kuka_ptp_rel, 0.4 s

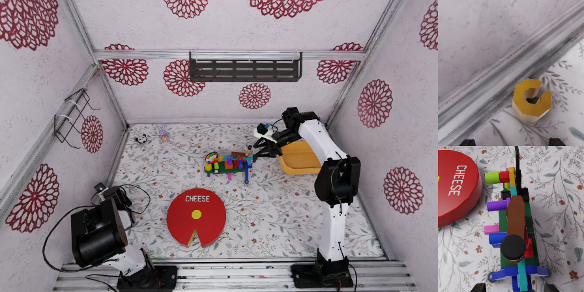R joints 8 126 118 -75 -53 -78, 424 -105 187, -3 80 -60, 100 2 -3, 42. L joints 28 90 18 35 -16 -11, 278 508 27, 55 61 -57, 74 -68 0, 52. Camera -129 61 885, 64 -1 -77, -1 -100 0

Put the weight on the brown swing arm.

R: GRIP(42.2)
L: PTP_REL {A1 1.89, A2 0.56, A3 -1.02, A4 2.87, A5 3.43, A6 2.38}
L: GRIP(52.5)
